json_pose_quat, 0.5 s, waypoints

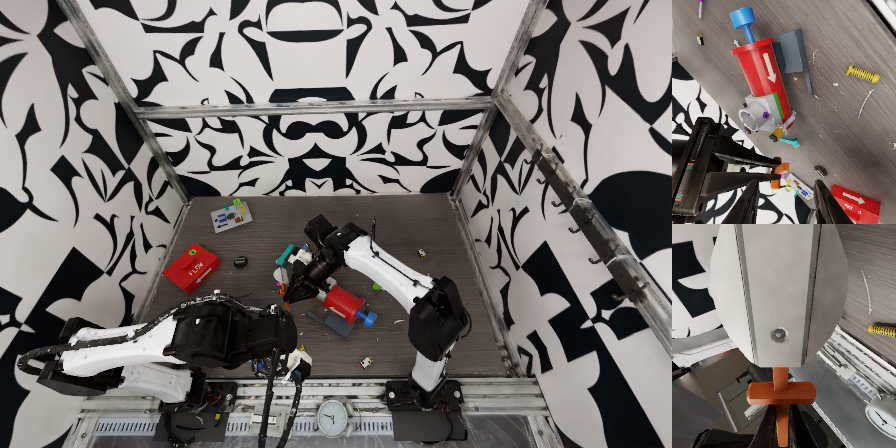R 181 43 233, -42 72 -55, 0 -61 -80, 7. L 104 41 269, 52 -28 -81, -51 66 -55, 37. Camera -133 -87 921, 62 1 -78, 0 -100 -2
{"right": {"position": [0.181, 0.043, 0.233], "rotation": [0.433, -0.875, -0.097, 0.192], "gripper": 0.007}, "left": {"position": [0.104, 0.041, 0.269], "rotation": [0.202, -0.340, 0.888, -0.234], "gripper": 0.037}}

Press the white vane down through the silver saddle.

{"right": {"position": [0.184, 0.042, 0.238], "rotation": [0.435, -0.874, -0.091, 0.196], "gripper": 0.000}, "left": {"position": [0.121, 0.048, 0.266], "rotation": [0.298, -0.272, 0.886, -0.227]}}
